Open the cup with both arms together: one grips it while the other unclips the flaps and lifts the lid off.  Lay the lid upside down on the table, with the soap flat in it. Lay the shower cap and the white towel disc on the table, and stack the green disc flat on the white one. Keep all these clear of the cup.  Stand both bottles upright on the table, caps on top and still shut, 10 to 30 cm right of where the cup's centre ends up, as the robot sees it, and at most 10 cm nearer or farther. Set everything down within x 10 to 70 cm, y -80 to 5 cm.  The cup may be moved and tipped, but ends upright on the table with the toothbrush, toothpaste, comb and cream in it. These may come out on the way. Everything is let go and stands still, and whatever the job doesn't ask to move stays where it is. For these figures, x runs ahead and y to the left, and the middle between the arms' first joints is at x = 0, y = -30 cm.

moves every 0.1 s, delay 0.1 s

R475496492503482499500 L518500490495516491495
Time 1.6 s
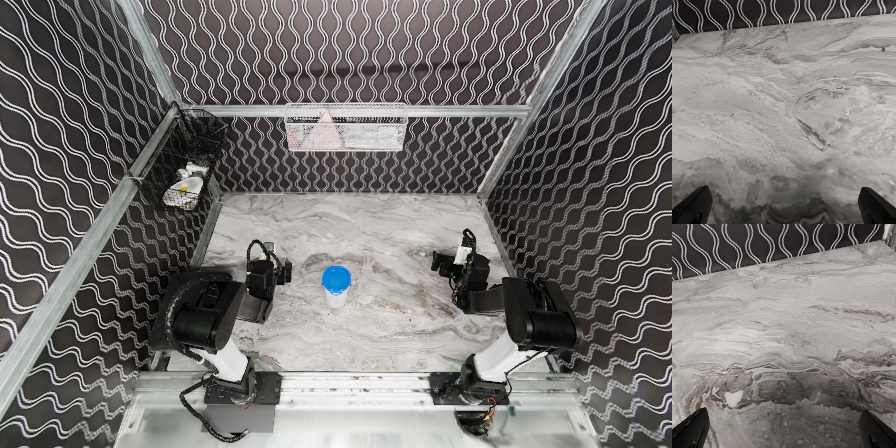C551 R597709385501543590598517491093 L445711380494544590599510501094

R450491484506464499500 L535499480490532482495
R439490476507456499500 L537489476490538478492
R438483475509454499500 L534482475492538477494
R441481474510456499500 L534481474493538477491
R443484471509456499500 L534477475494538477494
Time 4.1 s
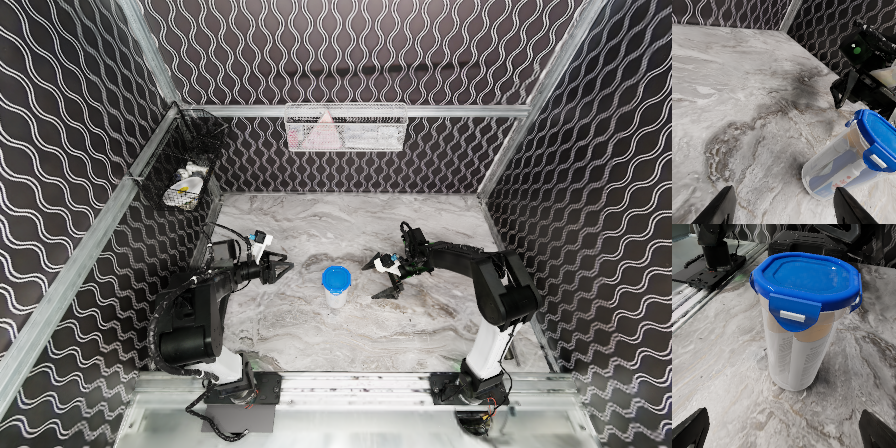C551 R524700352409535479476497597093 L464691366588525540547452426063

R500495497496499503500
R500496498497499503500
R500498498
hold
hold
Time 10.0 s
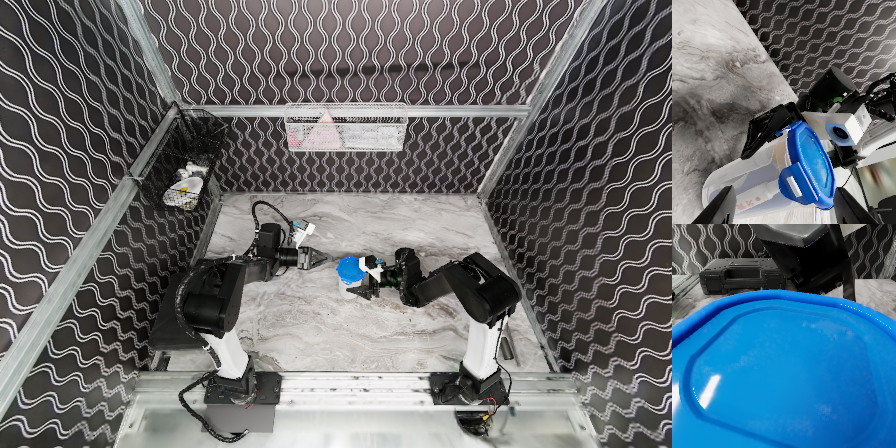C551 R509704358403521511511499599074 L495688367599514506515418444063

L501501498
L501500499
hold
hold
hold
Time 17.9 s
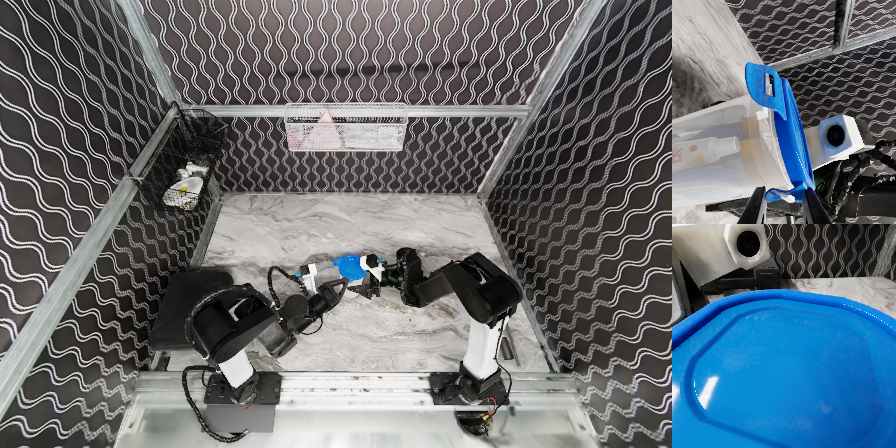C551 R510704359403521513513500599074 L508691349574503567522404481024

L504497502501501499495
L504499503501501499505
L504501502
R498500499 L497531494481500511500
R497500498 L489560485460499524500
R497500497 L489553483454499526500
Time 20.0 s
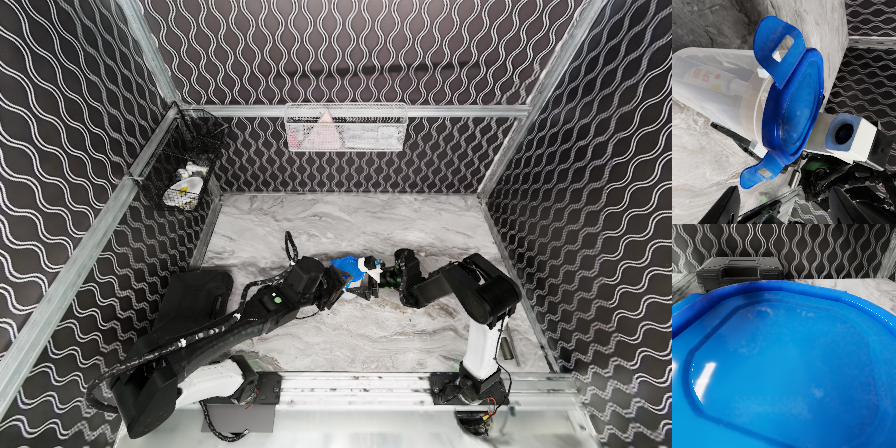C551 R509704358403521512512499599074 L508684343568556548543417535058

R503499503 L492517493495498504500
R503499503 L493515493496498503500
R502499504 L494512495496498503500
R502500504 L496506497
R501500504 L499500499
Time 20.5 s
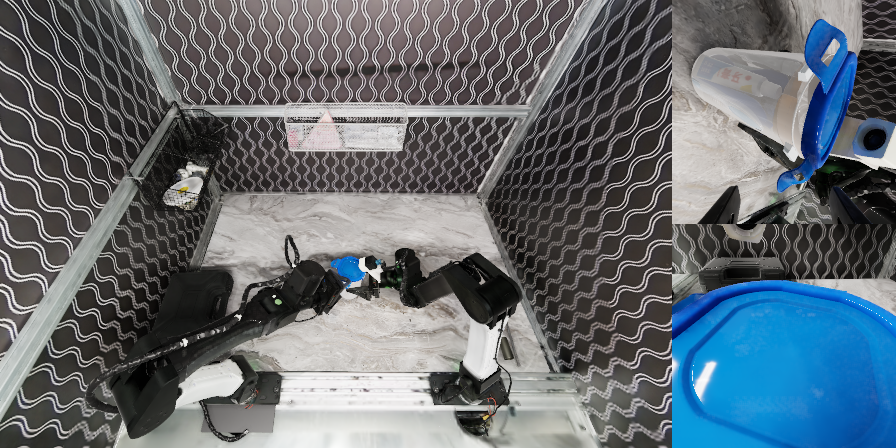C551 R509704358403521511511499599074 L506688342565560546546420540058

R501500503 L500499500
R501500503 L500498500
R501500503 L500498500
R501500503 L500498500
R501500503
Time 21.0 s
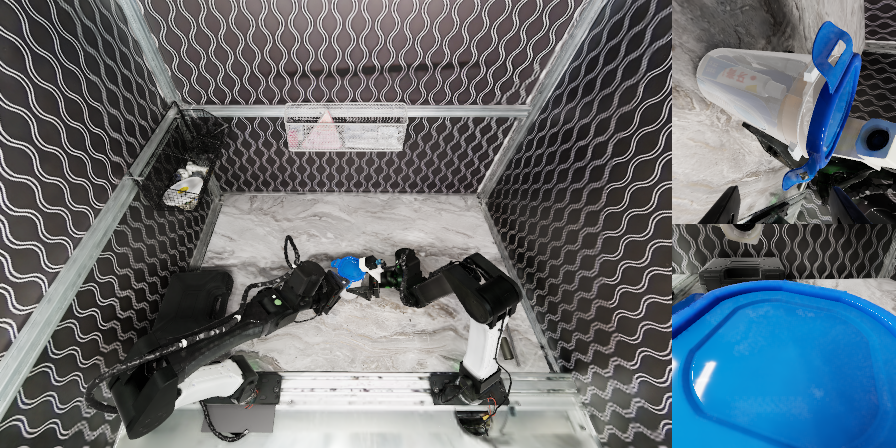C551 R509704358403521511511499599074 L505688341565561546546421540058

R501500502
R501500502
R501500502
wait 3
R500500502500501500520 L498495502522506506507
R501500501500501500520 L496490503544511513507
R501500501500500500518 L496490500554516515510
R497492498504497503500 L499487502557518515507
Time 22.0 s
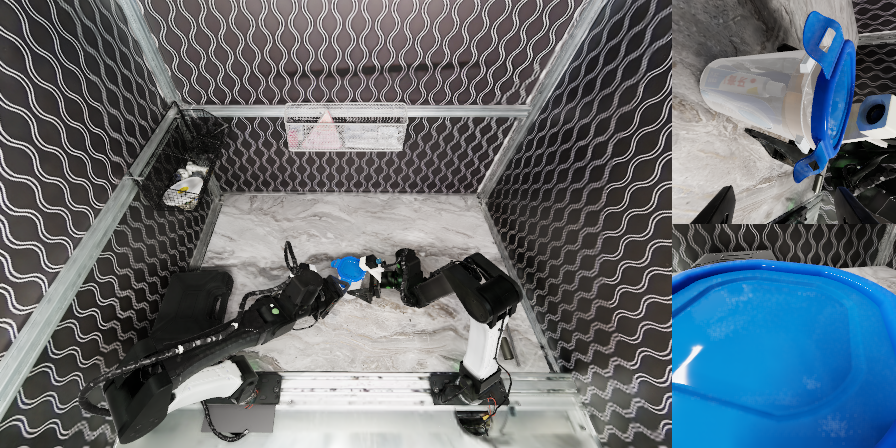C551 R511707359404525514515504599092 L504690339564556552554419521066

R509488492507494504500 L502483509558519513510
R523487487507492504500 L505480512560521513506
R537487485506492504500 L506475515562522512509
R540482486507493504500 L506472517564522511506
R530477490497494505500 L504472515565522511509
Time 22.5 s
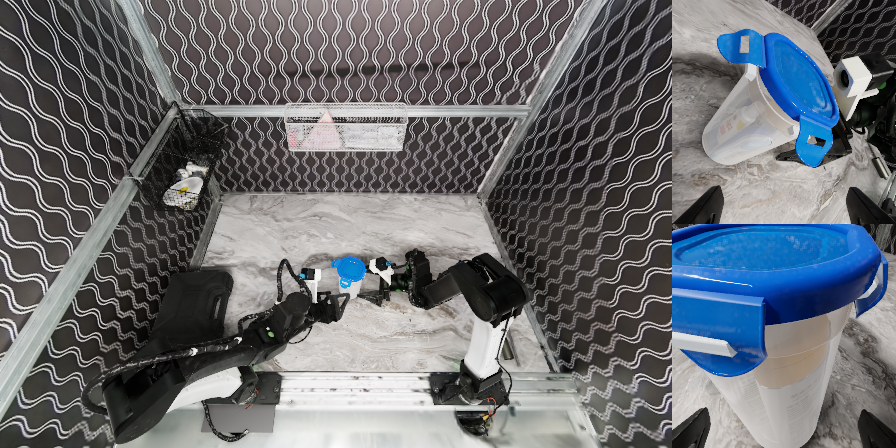C551 R521709358404526514516507598092 L502695340570534563567439458080

R520477492485496506500 L504470511567523511506
R509476496476497507492 L505481508561526514508
R502472502471498508492 L505491506555527517506
R498467507471498508489 L512496514534517510500
R497465508471498508494 L518500522515507503500
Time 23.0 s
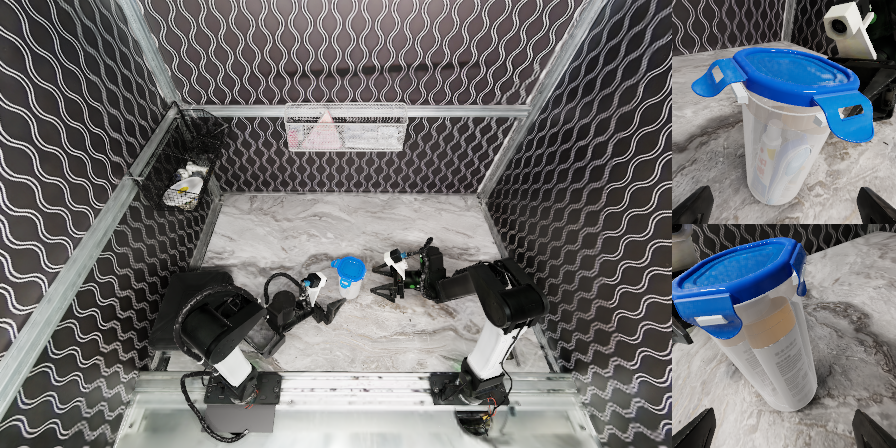C551 R529705359404525510518532593084 L499703348579520558561489421092

R498465507470498509491 L527493526510502497500
R499466506470498509494 L528493524508501496500
R499466506470499509491 L529499520505501498500
R498466506470499509494 L528501519502500499500
R498466507471498509491 L520496514503500499500
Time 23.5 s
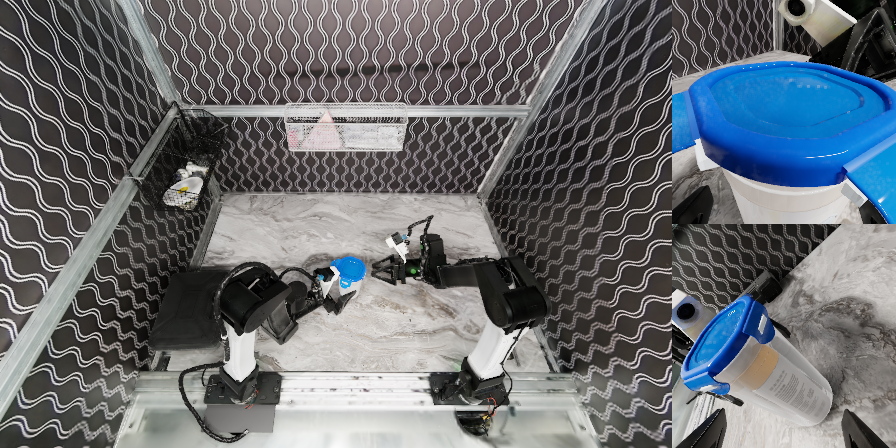C551 R529698364402521505519567572070 L509703357581514556557497418093

R498466508472498508494 L511497507503501499500
R499472507485497507500 L503501502
R499480503498497505500 L501503501
R498486499504496503500 L502502501501501500460
R498488498505496503500 L502501501501501500460
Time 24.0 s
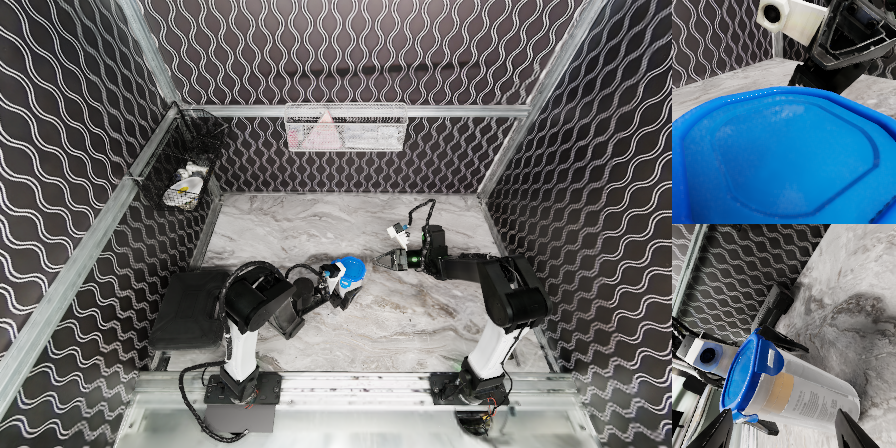C551 R529692367402517503516584551063 L513702359582512556557498418084

R498488498506496503500 L502501501501501500460
R498487499507496503500 L502501501501500500460
R498487499507496503500 L502501501501500499460
R498487499507496503500 L506499492503515498490
R498487500506497503500 L510497482505530497490
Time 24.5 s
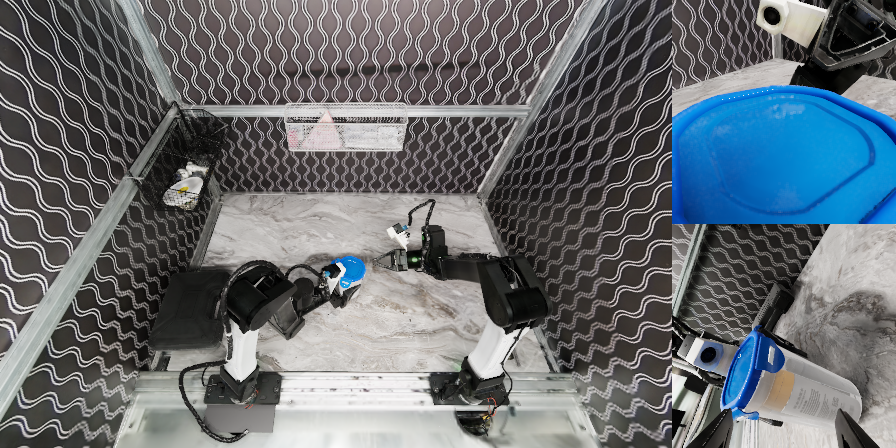C551 R529692367401517502516584551063 L513702359582511556556499417076

R498489500505497503500 L508502481502535499490
R499492500504498502500 L504507483499535501490
R499494500504499501500 L501507484498534502490
R499496501 L500507485498533502490
R499497500 L498507484497533502490
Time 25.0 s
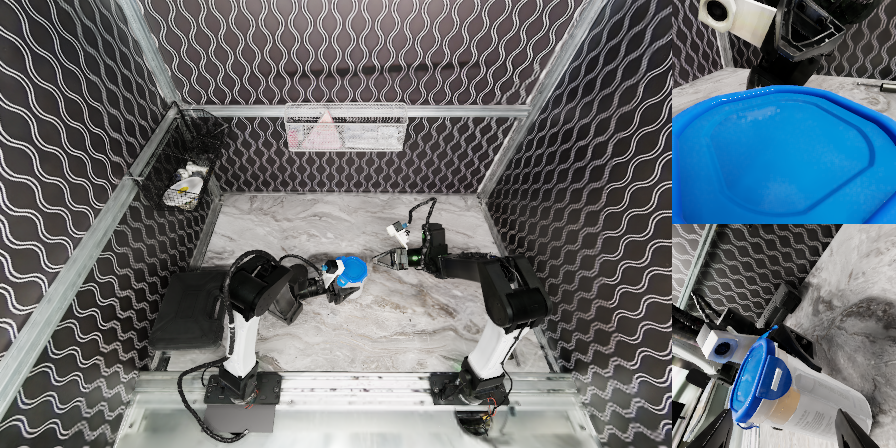C551 R528690367401515500512583555063 L515702358596508525525500403076

R500498500 L497508484497532502490
R500498500 L496508485496531501490
L494508486496531501490
L495505494497519501490
L496502501499507501490
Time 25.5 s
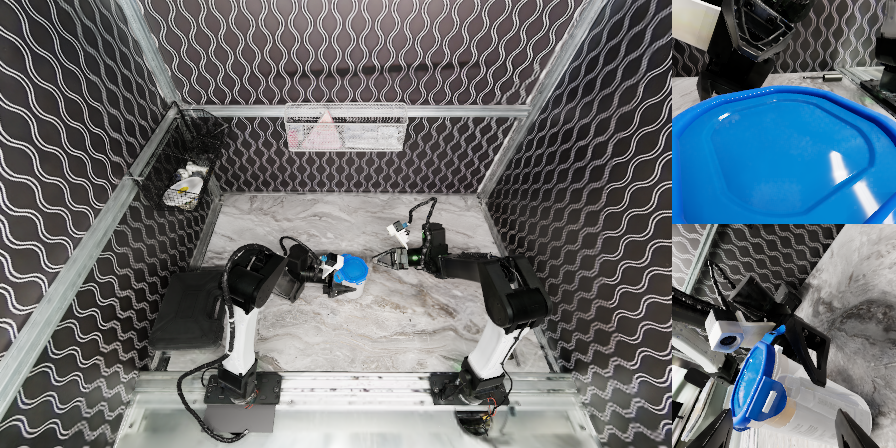C551 R528689367401514500512582556063 L516702357599509490490501400076

L496502501
L496502501
L496502500
L496502500
L496502501
L496502501
L497502501
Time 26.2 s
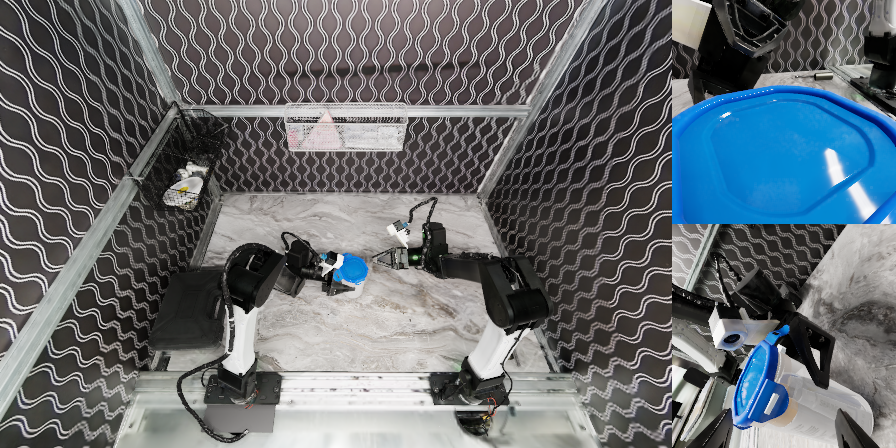C551 R528689367401514500512582556063 L515702358599509486486502401076

L498502500
L499502500
L499502500
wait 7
R498499499480500502500
R497497498461501504500
R495496498453501505500
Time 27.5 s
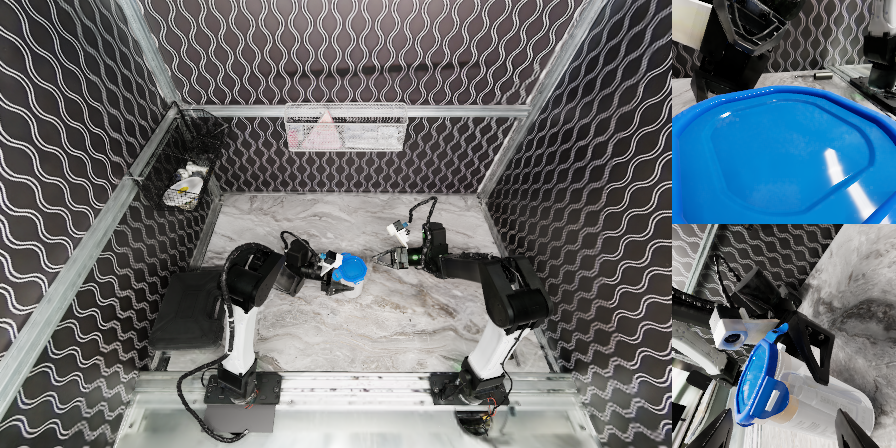C551 R528689367401514501513586550063 L515702358599509486486501401076

R495497498451500506500
R494500496451499506500
R493503495450498506500
R490503493454498506500
R489502493460498505500
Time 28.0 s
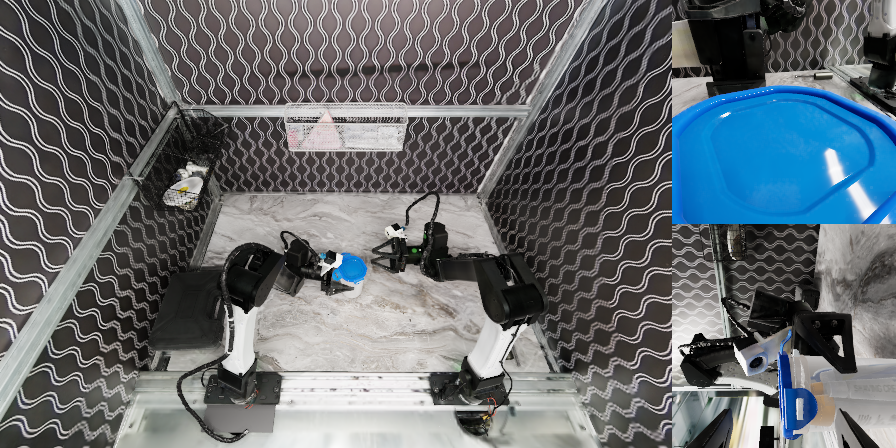C551 R527686368400507499507600497063 L515702358599509486486501401076

R482505490476499503500
R477509489490500501500
R482511490496499500500
R490512494496499499500
R496512497496499499460
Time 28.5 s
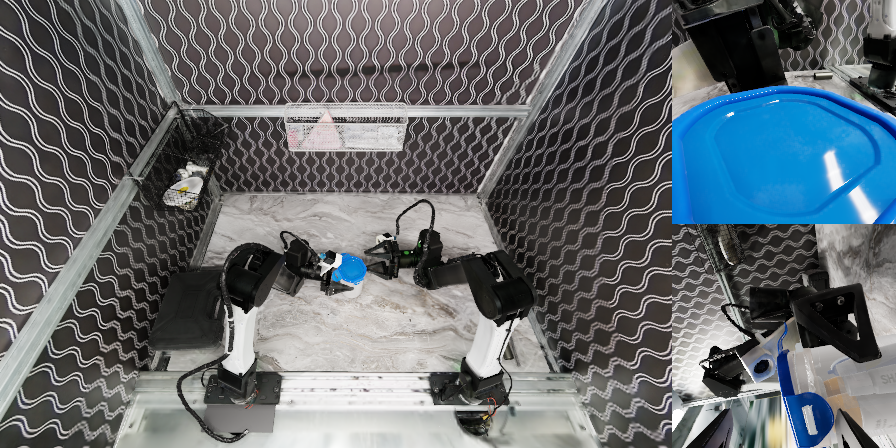C551 R521686364400503496504597476063 L514702358599509486486501401076

R497512498496499499460
R497506499499499500473 L501501498
R497495501504499502493 L502501498
R497495501504499502494 L502501498
R497495501504499502495 L501501499
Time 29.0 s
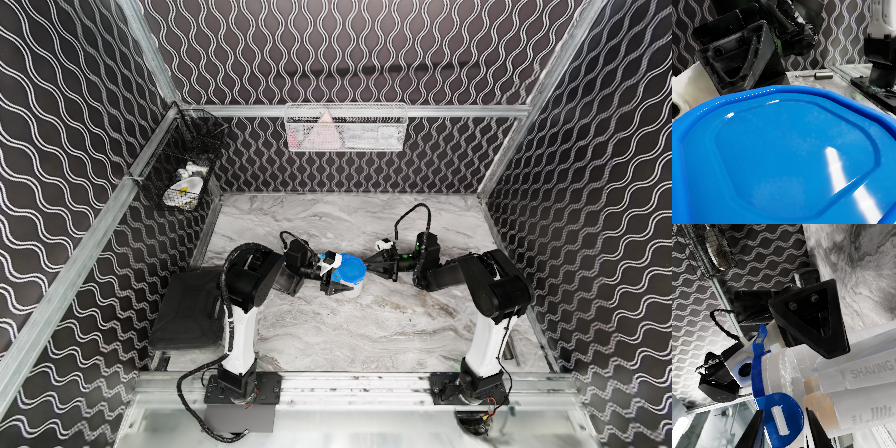C551 R521691363400505496506595469024 L514702358599509486486502401076

R497495501504499502505 L501501499
R497498501505499502500
R497502501505499501500
R505521487503496485500
R512539472501494469500
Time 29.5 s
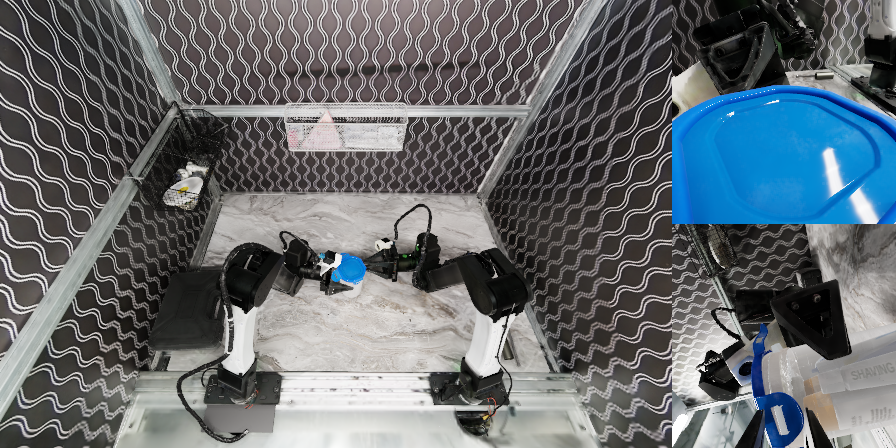C551 R521691363400505495506596472024 L514702358599509487487501401076

R513531479505496463500
R513523488511499459500 L502500499
R514519491514500455500 L502500498
R516516494517501451500 L501500498
R517514494518501449500 L501500498
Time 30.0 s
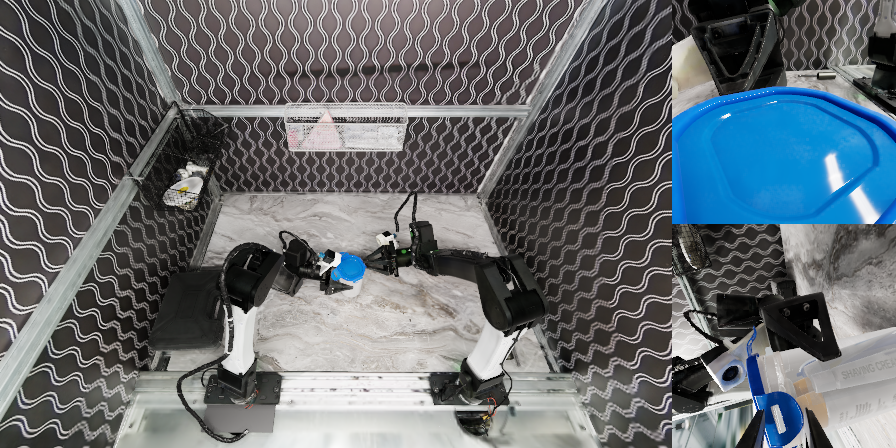C551 R521691365404526498526595484024 L513702359599509488488500401076

R519512493517501451500 L503500497
R513506492510500469500 L504500495503502499490
R506500492503499487500 L504500495503502499490
R506498490498498495532 L503500495503502499490
R507496488495498496533 L504500495502502499490
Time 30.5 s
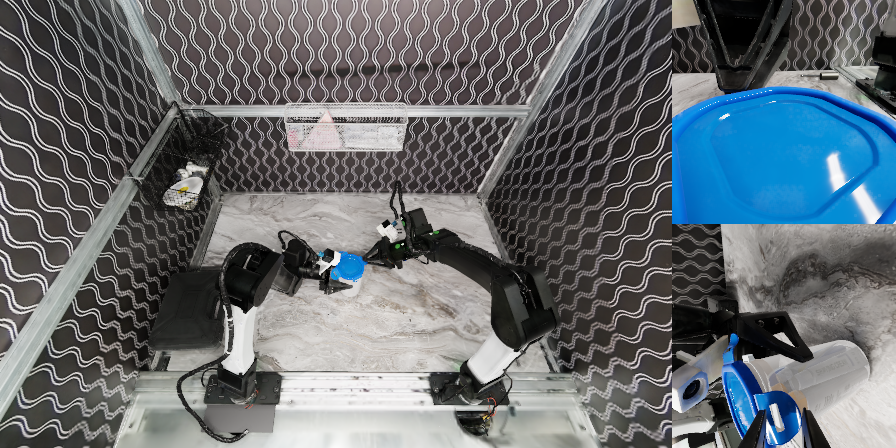C551 R522690366420560509560580502029 L513702359599509490490499401076

R515495491496498497523 L503501496502502499490
R523496494497497498505 L503501496
R514482497508509513500 L502501498
R502465502519522527500
R494467483521527533500
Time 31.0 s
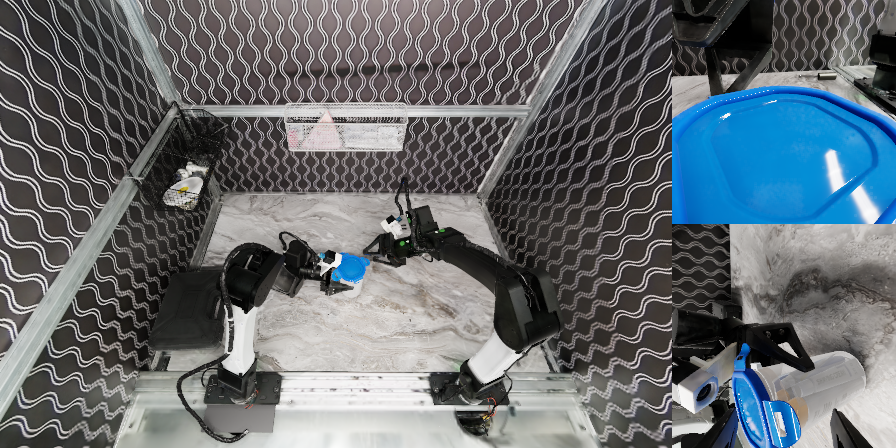C551 R526687368418555516557582506058 L514702358599509488488500401076

R491468478522528534500
R495469478522530535500
R502469480522532536500
R506479480519534533500
R510490479516535530500
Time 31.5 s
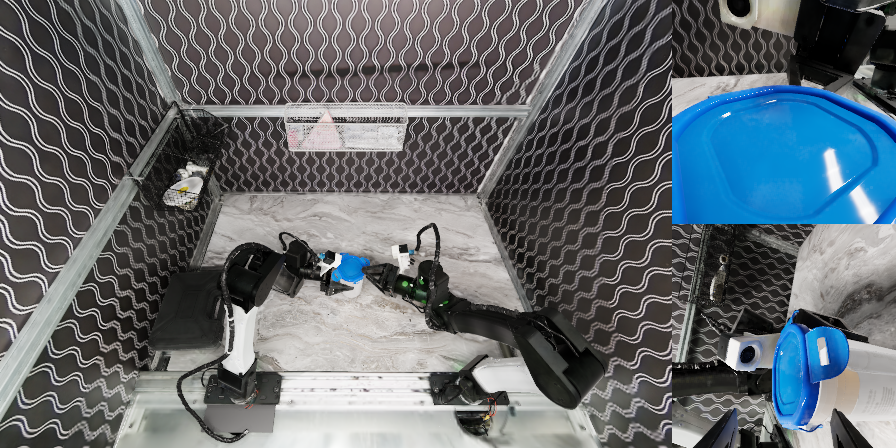C551 R520684351414516549527595517058 L514702358599508488488501401076

R506509485506521515500
R504519491499508502500
R508504503500504500500
R506508502499502498500
R506512502497502496500
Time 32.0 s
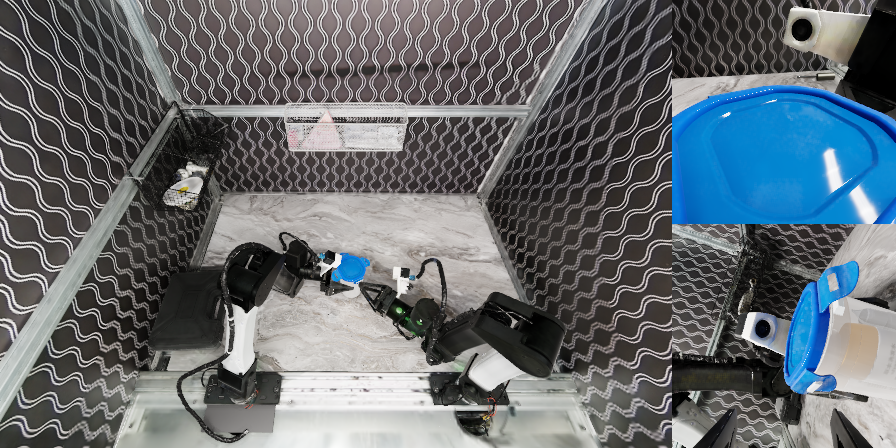C551 R518686343420499560516596522058 L514702358599508488488501401076

R506515502497502496500
R506517503496502495500
R506518503496503495500
R506517502496502494500
R504516501496502495500
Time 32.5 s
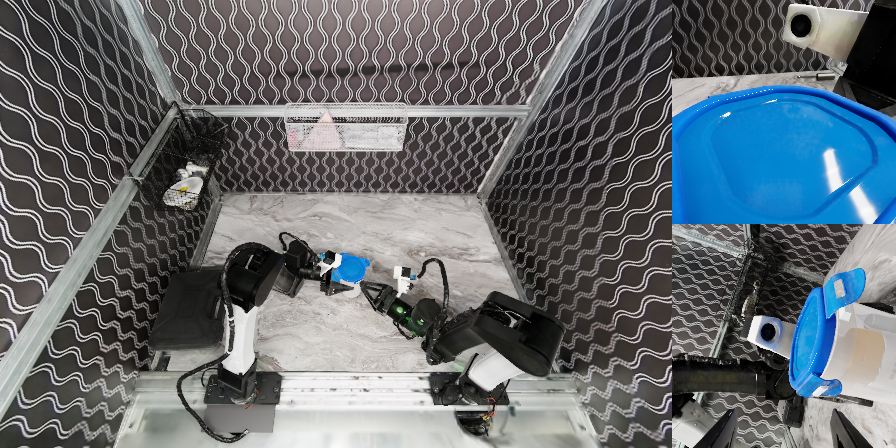C551 R518686343420498560515596523058 L514702358599508488488501401076

R503512501497501496500
R502507501498501497500
R501505501
R501502500
hold
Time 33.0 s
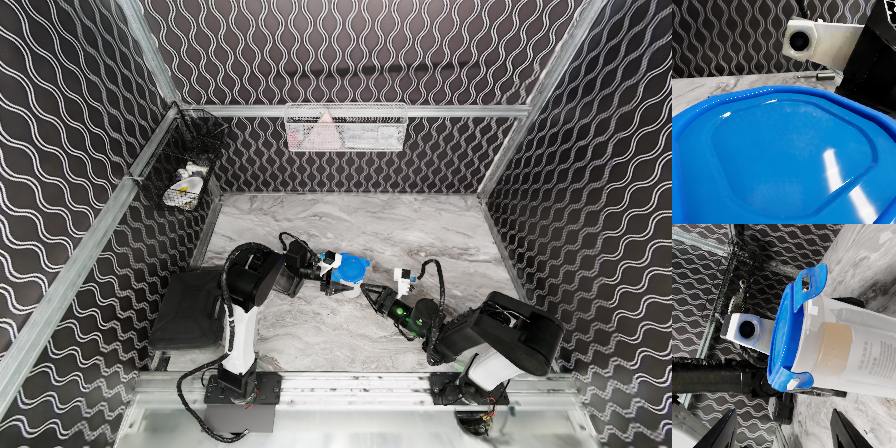C551 R519690344421504561520596519058 L514702358599508488488501401076

R500497500
R500495500
R500495500
R500495500
R499497500
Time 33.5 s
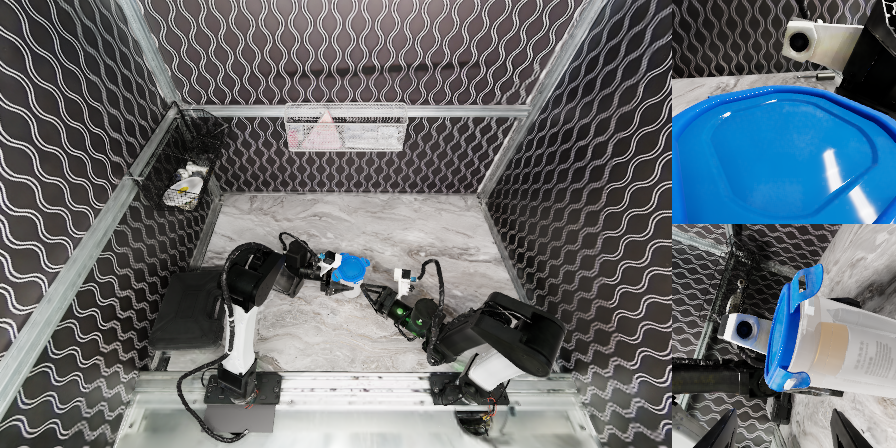C551 R519690344421505561520596519058 L514702358599508488488501401076

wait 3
R494500506
R489500512
R486500518
R486500520
R491500514
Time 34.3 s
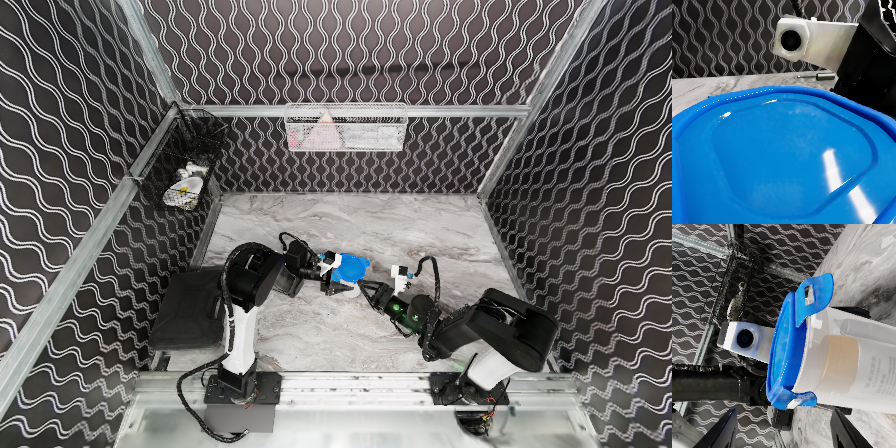C551 R517689347422504562520596519058 L514702358599508488488501401076

R495502507
R495501504500498500460
R495502504500499500460
R495500504500499500479
R494495503501498502494
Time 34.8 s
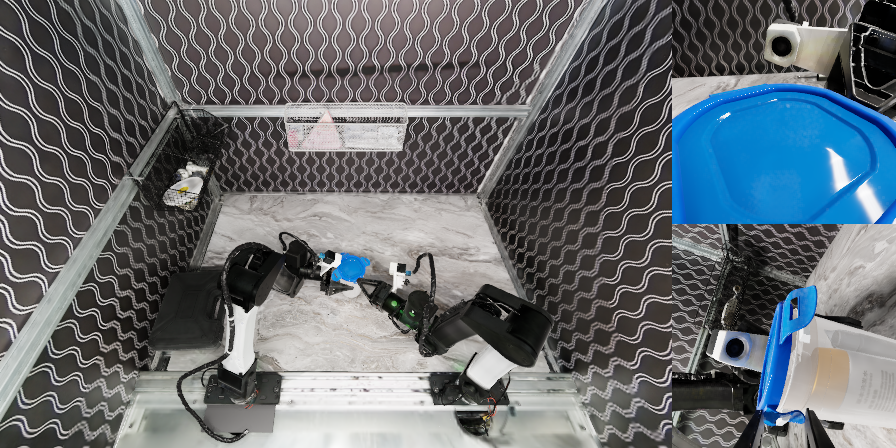C551 R517691349422506563521596518025 L514702358599508488488501401076

R494495503501498502494
R494495502501498502494
R495496502502498502504
R496497500503499503500 L501501498
R502526493483499490500 L501501498
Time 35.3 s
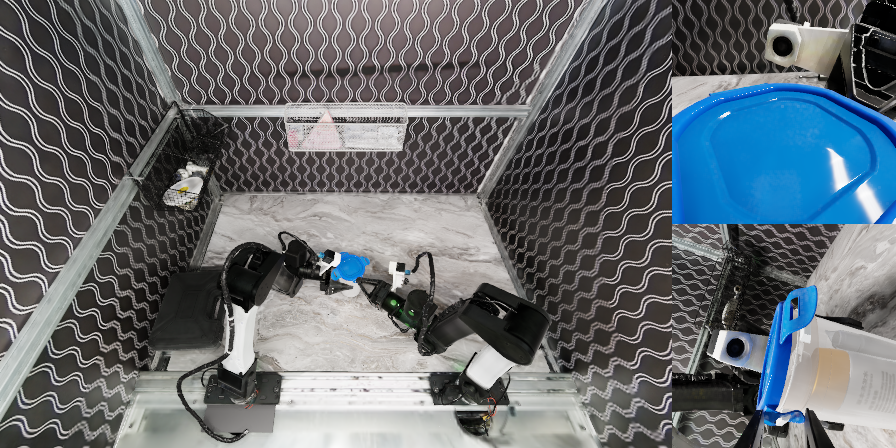C551 R516691350422505563521596519025 L514702359599508489489500401076

R508555485463500476500 L502501497
R510548483456500473500 L502500497
R511541482456500475500 L502501497
R512536479455499475500 L502501497
R513532476455499476500 L503501496
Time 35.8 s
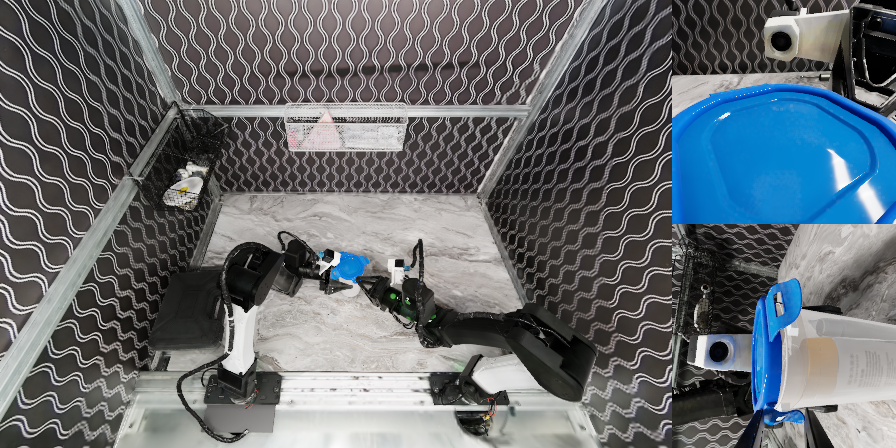C551 R516691350425529559533594496024 L513702359599508489489499401076

R513528475457498478500 L503500496
R513523474459498480500 L503500496
R506510485475499489500 L503500496
R499499496491499498500 L503500496
R500499494496499500531 L502500497
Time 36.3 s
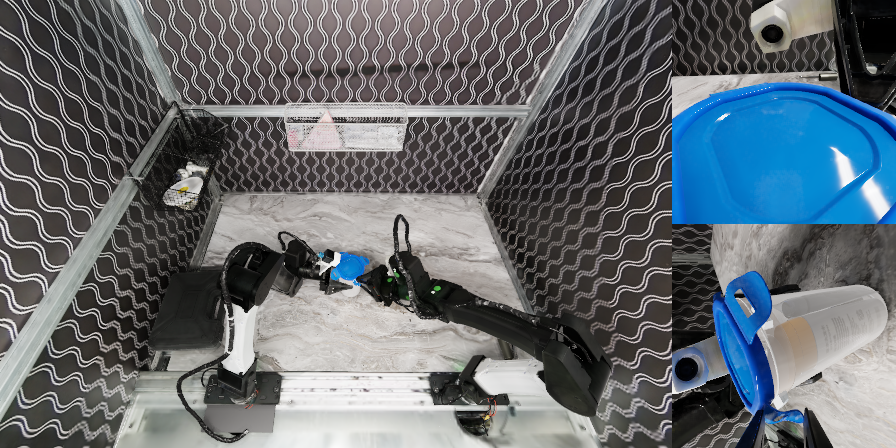C551 R517690348433560543549580464024 L513702359599508489489500401076

R501498493496499499531 L502501497
R507497486497501499523 L502500498
R513497479498502499505 L501501498
R516484491509520511500 L501501498
R517474506520537522500 L501501498
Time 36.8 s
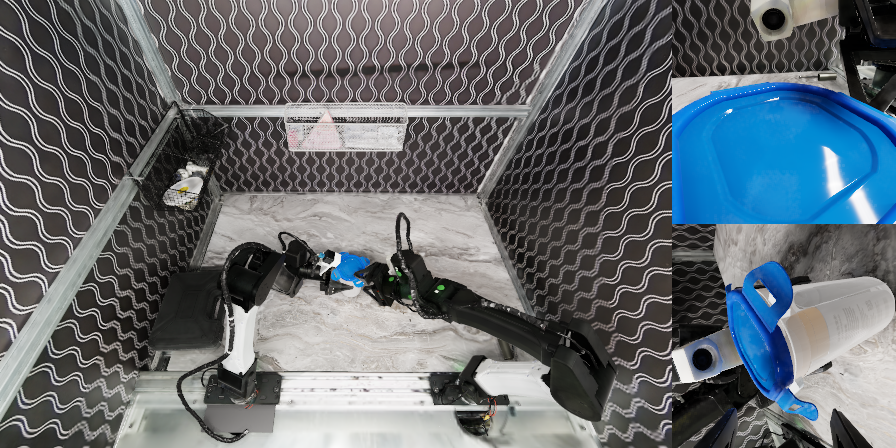C551 R517686346431558543546582465057 L514702359599508488488501401076

R518480511524545526500 L501501498
R520480515525547528500
R522480511525546528500
R523481508524544528500
R516498502513527515500
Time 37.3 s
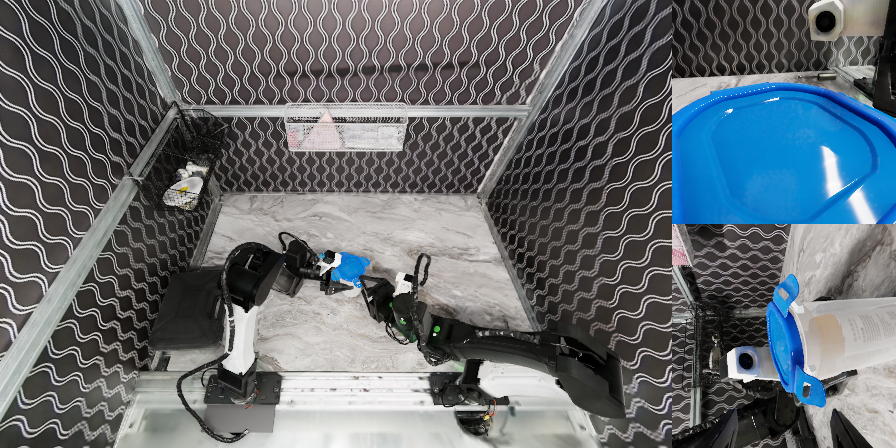C551 R518684344446526580515596478057 L514702359599508488488501401076

R509512497503510503500
R509508497499503500500
R508511497498501497500
R508511497498502497500
R508511497498501497500
R508511498498502497500
R508511498498502497500
R508511498499502497500
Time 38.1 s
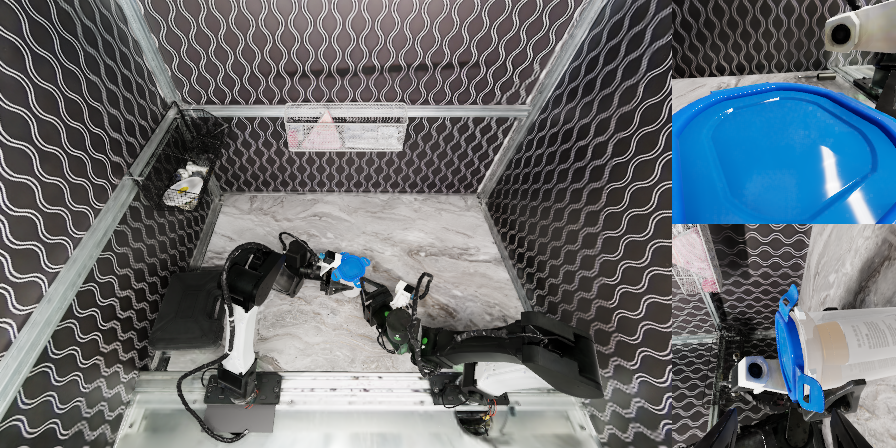C551 R518685343454517587507599484057 L514702358599508488488502401076

R507508498
R504504499
hold
hold
hold
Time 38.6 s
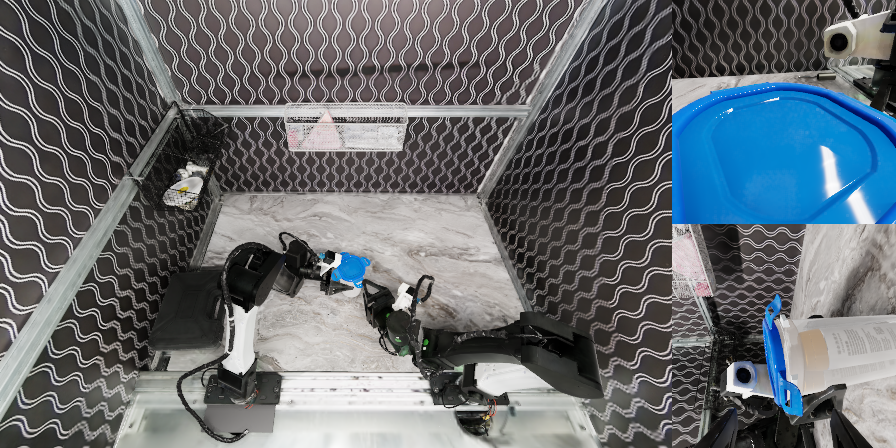C551 R520687343456519588509598483058 L514702358599508488488502401076

hold
R496485503509500510500
R493470507518500518500
R491480510520500516500
R491488511519500512500
R495498508511500505477
